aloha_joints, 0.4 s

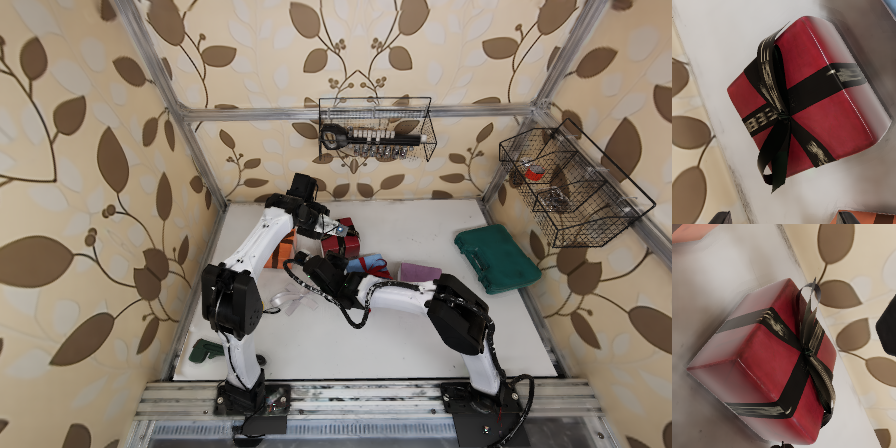R joints 60 120 86 -6 47 -29, 372 94 140, 89 9 -45, 44 -45 78, 0. L joints -20 109 103 -52 12 94, 445 113 204, 42 -36 -83, -77 34 -53, 47. Camera -109 63 885, 64 1 -77, -1 -100 -2
[-0.341, 1.897, 1.801, -0.914, 0.207, 1.633, 0.51, 1.047, 2.100, 1.495, -0.107, 0.819, -0.507, 0.00]

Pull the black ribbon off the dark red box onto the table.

[-0.355, 1.895, 1.783, -0.880, 0.176, 1.627, 0.50, 1.042, 2.115, 1.497, -0.090, 0.817, -0.516, 0.00]
